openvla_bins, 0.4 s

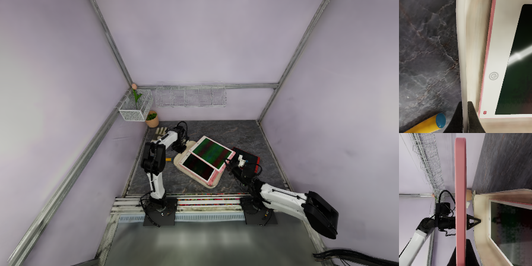R 170 178 775, -56 -55 61, 10 69 72, 5. L -149 155 929, 5 63 77, 85 38 -37, 3. Camera 879, 0 -63 -78

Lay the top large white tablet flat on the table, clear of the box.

155 106 141 130 143 146 1 128 128 128 128 128 128 0
